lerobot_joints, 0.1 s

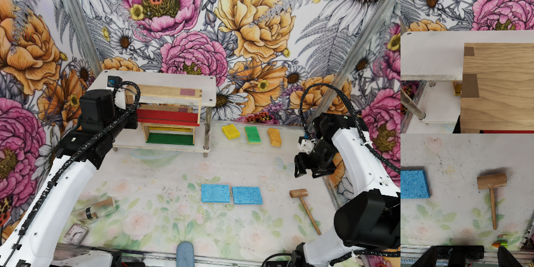R joints -11 90 92 -92 0 -9, 260 -353 199, 0 0 -100, -3 -100 0, 62. L joints -9 70 80 -28 -6 0, 389 261 387, 95 -5 -30, -6 -100 -3, 7. Camera -113 50 790, 69 -3 -72, -1 -100 4
{"right_j1.pos": -10.5, "right_j2.pos": 90.4, "right_j3.pos": 91.9, "right_j4.pos": -91.7, "right_j5.pos": 0.0, "right_j6.pos": -9.2, "right_grip.pos": 66, "left_j1.pos": -8.9, "left_j2.pos": 69.9, "left_j3.pos": 79.8, "left_j4.pos": -27.5, "left_j5.pos": -6.0, "left_j6.pos": -0.3, "left_grip.pos": 7}

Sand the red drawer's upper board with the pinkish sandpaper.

{"right_j1.pos": -10.5, "right_j2.pos": 90.4, "right_j3.pos": 91.8, "right_j4.pos": -91.7, "right_j5.pos": 0.0, "right_j6.pos": -9.2, "right_grip.pos": 66, "left_j1.pos": -8.4, "left_j2.pos": 69.2, "left_j3.pos": 81.1, "left_j4.pos": -23.1, "left_j5.pos": -4.9, "left_j6.pos": -1.3, "left_grip.pos": 0}
